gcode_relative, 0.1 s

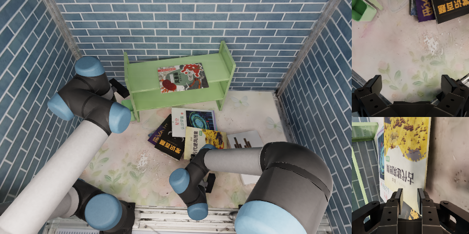R 260 -29 65, 88 2 -47, -47 14 -87, 22. L 328 302 304, -3 0 -100, -68 -74 2, 85. Camera -113 29 1000, 55 3 -83, 2 -100 -2

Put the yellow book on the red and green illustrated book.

T1 G91 G1 X0.2 Y0.1 Z0.4 A0.0 B0.0 C0.0 S22.1
